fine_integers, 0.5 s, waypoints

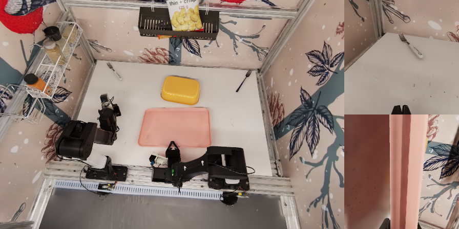R 150 -15 83, 95 9 -30, 28 13 95, 16. L 356 344 116, 92 31 -23, 31 -95 -2, 0. Camera -150 -19 983, 46 2 -89, 7 -100 2
14955,-1529,8340,12778,15626,10505,1582,35599,34408,11560,-22787,-3500,-18063,0

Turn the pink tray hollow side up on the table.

14966,179,8761,13078,14922,11635,0,35600,34418,11569,-22779,-3505,-18062,0
